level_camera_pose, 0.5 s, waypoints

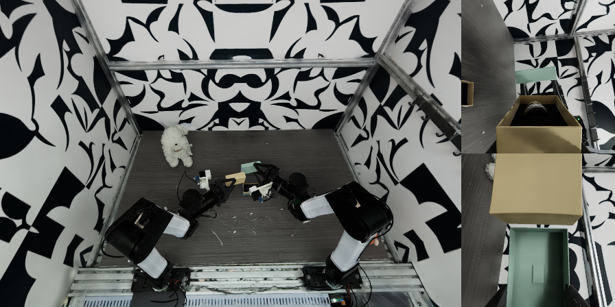R 109 720 496, -75 3 66, -1 -100 3, 50. L 10 721 425, 79 0 62, 7 -99 -8, 46. Camera 886, 0 78 63, 100 0 0
R527680374425503566499400503050 L502680356579500562507401492046

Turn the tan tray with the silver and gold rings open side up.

R521683375423530556496410543047 L497681354583512554533411469044
